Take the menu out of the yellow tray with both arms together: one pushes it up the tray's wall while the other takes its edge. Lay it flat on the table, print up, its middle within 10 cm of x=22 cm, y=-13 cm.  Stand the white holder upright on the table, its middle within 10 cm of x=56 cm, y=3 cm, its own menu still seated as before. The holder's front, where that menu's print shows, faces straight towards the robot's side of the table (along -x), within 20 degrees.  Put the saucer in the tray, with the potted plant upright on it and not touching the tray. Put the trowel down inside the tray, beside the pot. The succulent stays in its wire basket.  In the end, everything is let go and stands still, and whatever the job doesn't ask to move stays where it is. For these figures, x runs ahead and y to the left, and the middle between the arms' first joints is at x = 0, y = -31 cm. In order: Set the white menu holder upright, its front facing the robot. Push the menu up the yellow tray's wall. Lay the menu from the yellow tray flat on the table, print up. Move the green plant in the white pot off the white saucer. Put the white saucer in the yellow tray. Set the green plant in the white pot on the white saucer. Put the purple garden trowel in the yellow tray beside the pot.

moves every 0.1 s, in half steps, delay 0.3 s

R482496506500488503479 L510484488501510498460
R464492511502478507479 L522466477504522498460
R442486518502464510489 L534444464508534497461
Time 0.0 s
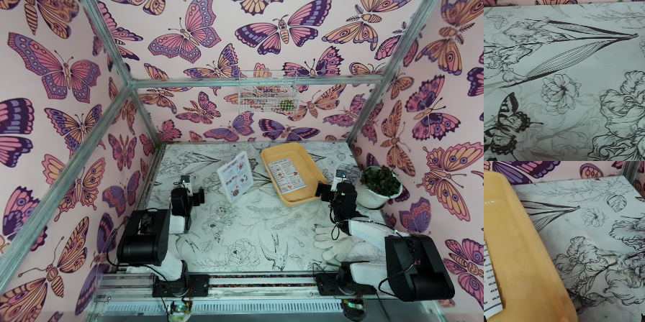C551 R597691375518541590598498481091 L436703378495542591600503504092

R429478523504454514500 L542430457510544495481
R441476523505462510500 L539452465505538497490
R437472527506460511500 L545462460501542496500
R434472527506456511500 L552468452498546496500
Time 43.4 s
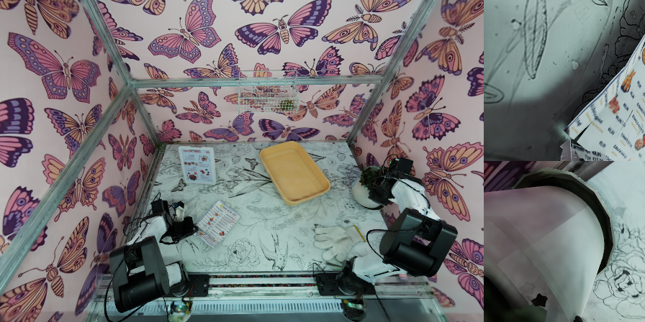C551 R639691360525590535448543427013 L448715331550582528581444517008

R500446500 L507496498
R502436504 L504498498
R507430514508500497490
R511426520511500494490
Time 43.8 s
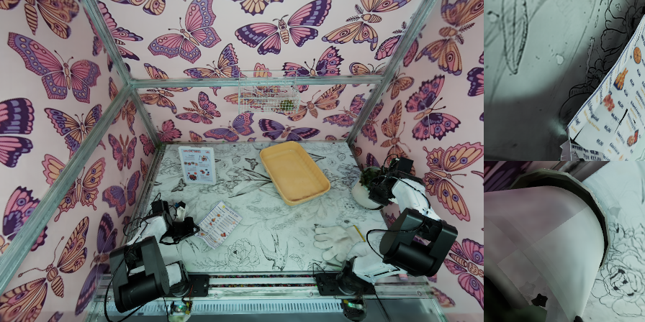C551 R638690358523592532447539425013 L450714331554580528579441515008

R515424526515502492490
R518422531520502489490
R522420535523502488490
R524418539526502485490
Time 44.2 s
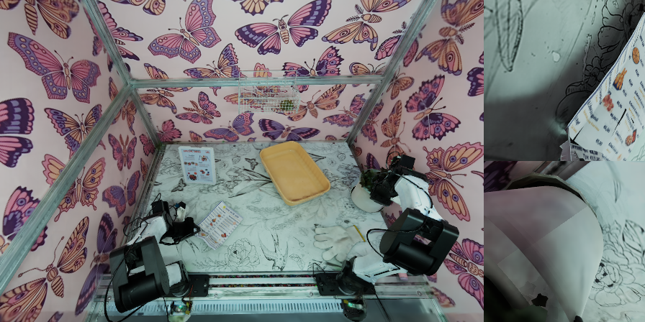C551 R637688355519595526446532422013 L450714331554579528579441516008

R524414542526502485490
R526416546529502485490
R527420545530502484490
R527426545530502484490
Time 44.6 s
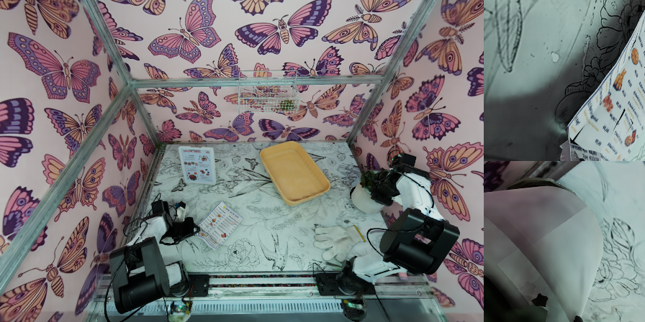C551 R636687354518596523445529421013 L450714331554579528579441515008

R526430546529502485490
R526430546530502484490
R526428546530502484490
R526432544529502485490
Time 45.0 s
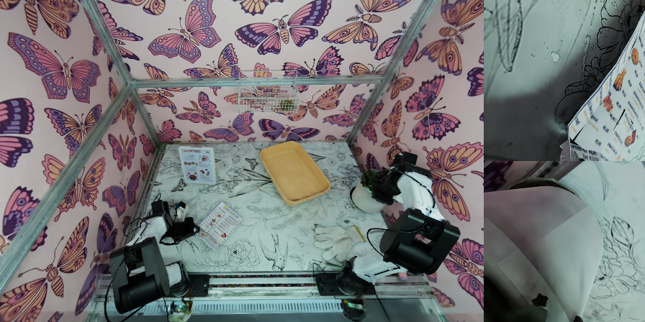C551 R636685354518596523445529421013 L450714331554579528579441516008

R523442538526502485490
R516458527520502489490
R507474517514500493490
R505484507508502497490
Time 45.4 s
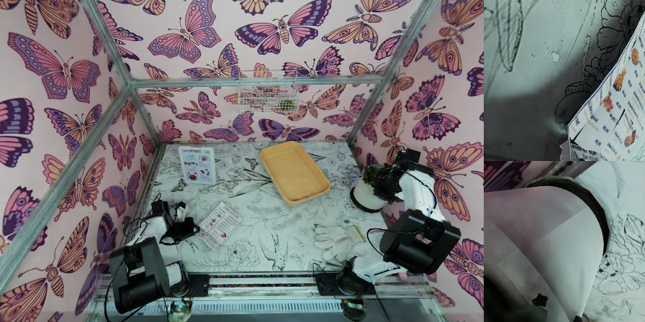C551 R638680357521593529447536424013 L450714331554579528579441516008

R502492504
R502496504
R502496504
R500498503
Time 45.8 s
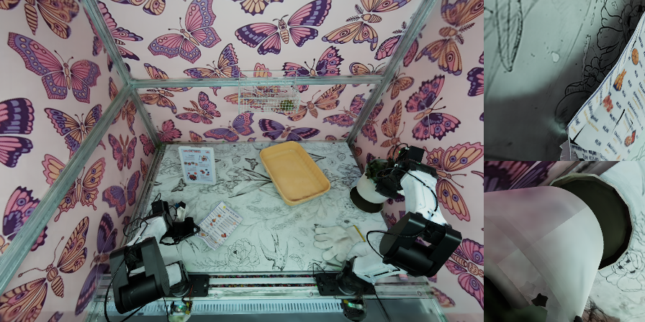C551 R639677359524591534447541426013 L450714331554579528579441516008

hold
hold
hold
hold
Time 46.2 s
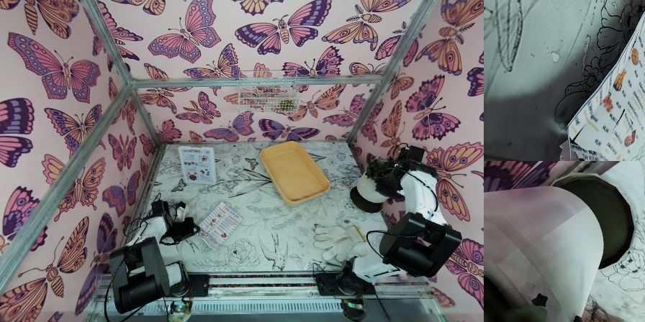C551 R639677359524591534447542426013 L450714331554579528579441516008

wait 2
R477496480500488500490 L500500500499500502514
R453490462500476500490 L500500500499500502510
R453494462497476500490 L499500502500500500507
R438502452493470502490 L499500502500500500507
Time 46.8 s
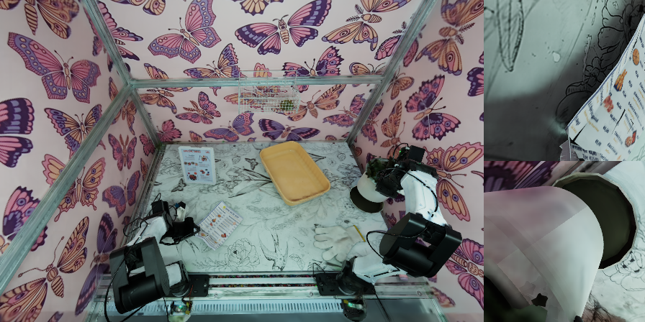C551 R639676359525590535447543427013 L450714331554580528579441516010

R430514450489464504490 L499498502500500500508
R418526439486460507490 L499498502500500500505
R410524433485456508490
R410518433485456508490
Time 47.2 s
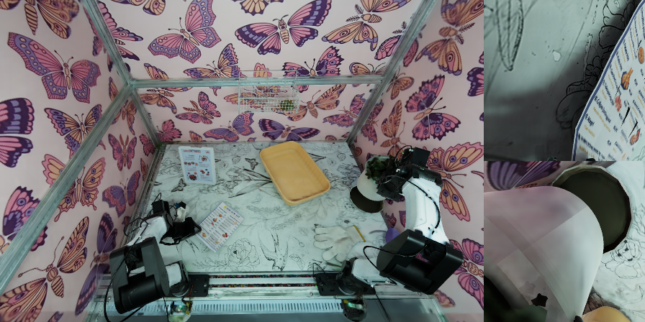C551 R633670354525587543457549424013 L450714330554580527579441516025

R412518437486456507490
R412520437485454508490 L488486495
R410524435485454508490 L477474490
R409528437484454510490 L468464488
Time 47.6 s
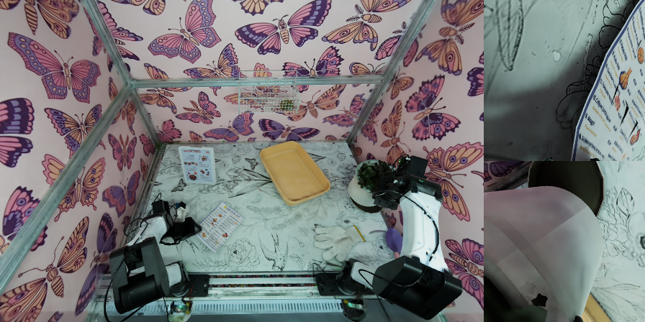C551 R622667345518587546472549418013 L450714330554580527579441516025

R408530438484454510490 L468450485
R408530438482454511490 L472442478
R409530440482456511490 L474438475500506497500
R408530441482456511490 L480428474498508496500
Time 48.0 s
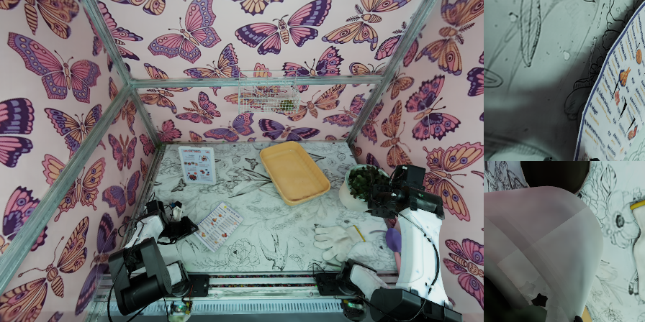C551 R610665336511587549489550414013 L445710330552580529579442517025

R405532441481456510490 L485420474495508496500
R411534444481460510490 L491416477495508496500
R410538448479462509490 L495422475495506496500
R413542454478466507490 L497430473494504495500
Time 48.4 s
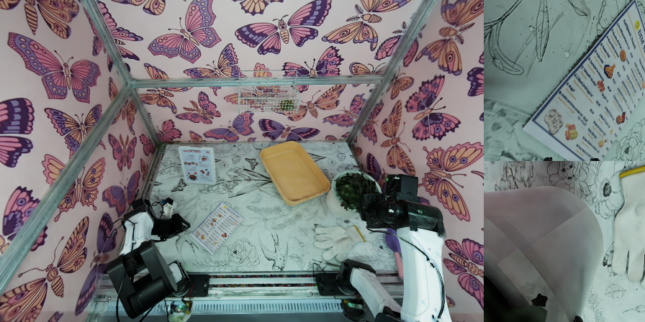C551 R597664328501586550508550414013 L439700329552580530580442516025

R422542462478470504490 L498440472494504495500
R424546471477474502490 L501460477494504495500
R426548481480478499490 L506480481494504495500
R431548488483480496490 L509494484494502495500
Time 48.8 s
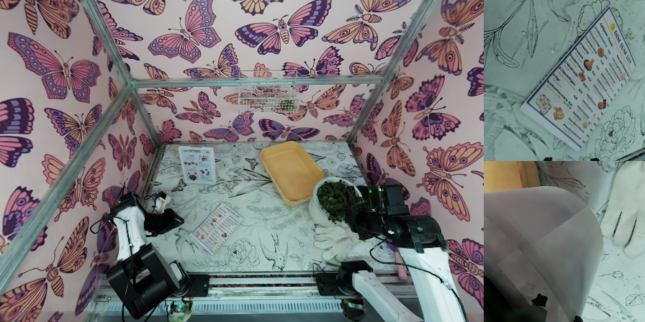C551 R582664321485586548530550419013 L436688328552580530580442515025

R428550501485482495490 L506496490495502496500
R426548512490482494490 L504496493
R422550520494480492490 L502496494
R419556520494478492490 L501496496
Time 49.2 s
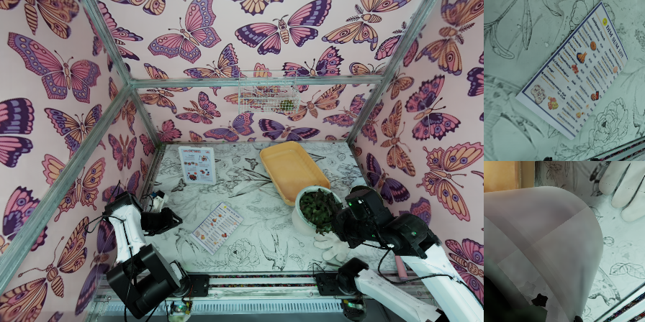C551 R570667315475588540544548424013 L437686327553580529580442515025

R422562520497478492490
R429562518498480493490
R450552515498486493490
R473556513498492493490
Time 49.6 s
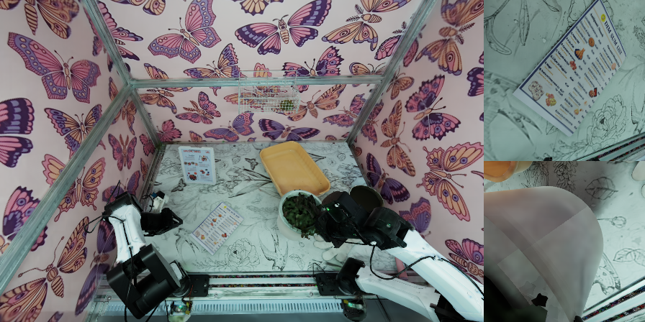C551 R558672316471589534554545429013 L437686326554580528579441515025

R488560511499498492490
R496568507496498489490
R500564503496498489490
R500554503497498492490
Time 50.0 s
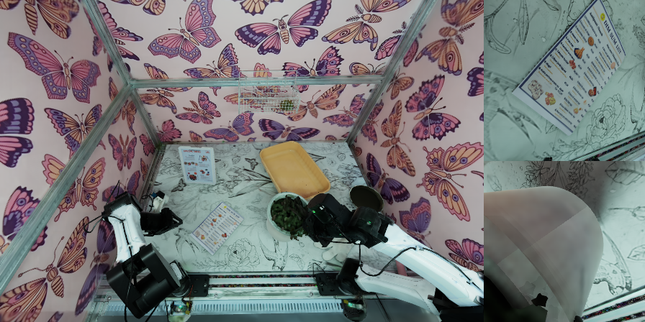C551 R550677318467589533558546433013 L437685326554580527579441515025

R499544504498498493490
R499538504498498493490
R500538503498498493490
R503542503497498492490
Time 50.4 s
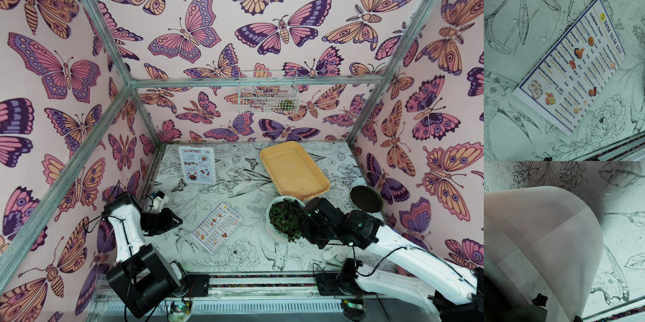C551 R550683318469589532559545433013 L437685326554580527579441515025

R506546500497498492490
R506542500496498489490
R504534498498498490490
R504528498497498492490
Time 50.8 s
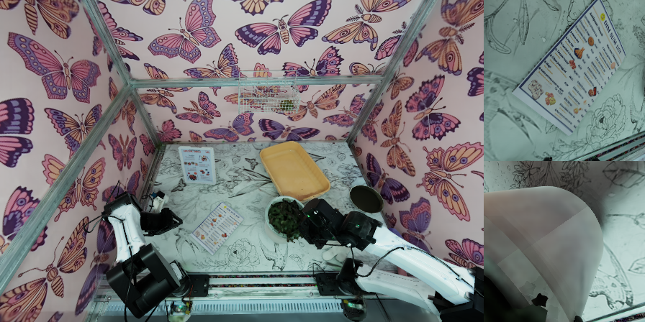C551 R550685318468589533559546433013 L437685326554580527579441515025

R506528500497498492521
R506528500498498490521
R510534495495498488516
R522548484486498480500
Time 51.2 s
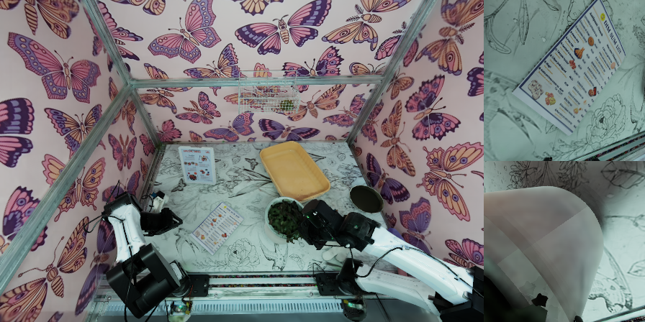C551 R549685319466588534558548434016 L437685326554580527579441515025

R527552478483498477500
R527544478486498480500
R523532480488498484500
R517518486491498489500
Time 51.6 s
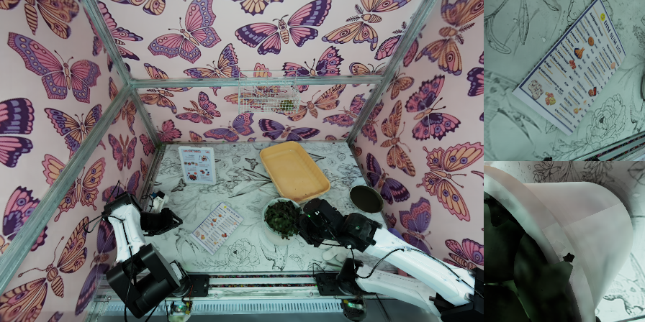C551 R547684321464585537556552436033 L437685326554580527579441515025

R515512486494498492500
R513510488495500493500
R511508491495500496500
R505504494
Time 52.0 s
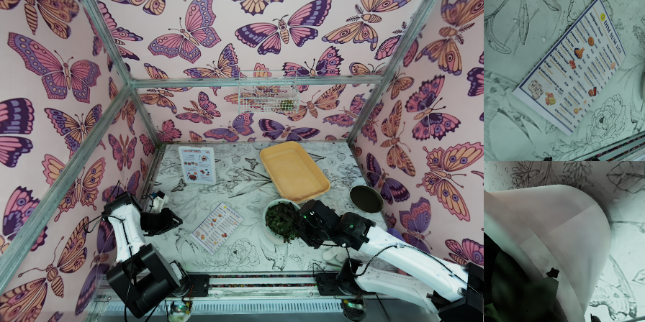C551 R549688320469589533560545434033 L437685326554580527579441515025

R503502497
hold
hold
hold
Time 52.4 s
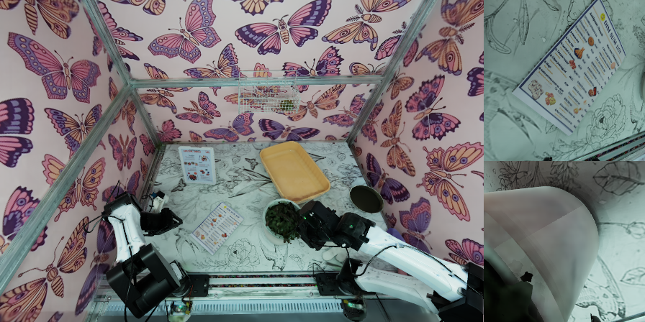C551 R550689319471590531561543434033 L437685326554580527579441515025

R508472491
R516446482
R529422482500504503508
R536408486500510503508
R535428488497510500505
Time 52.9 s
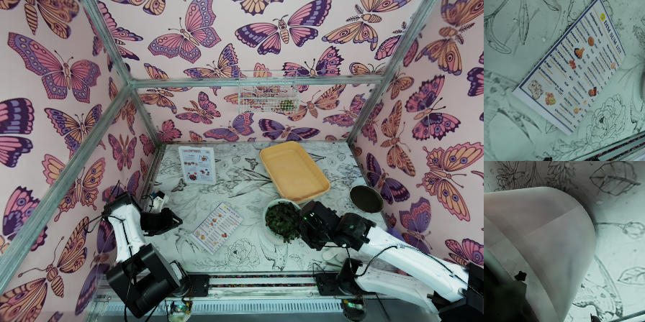C551 R552688317472591531562542433033 L437685326554580527579441515025

R552468501494520498500
R570502513493530496500
R571514516494530498500
R569522515494528498500
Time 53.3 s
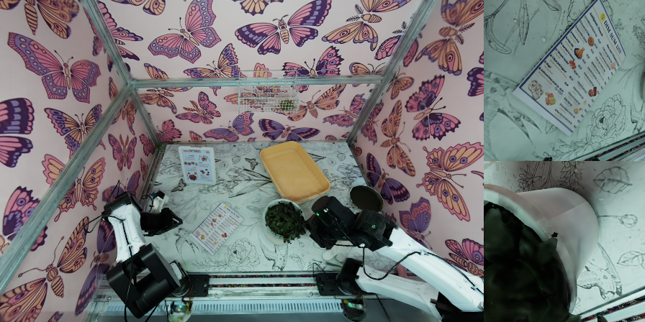C551 R555676317470589534558545432040 L437685326554580527579441515025

R566526518494526500500
R560524520496524502500
R558526524496522502500
R557522529499522502500
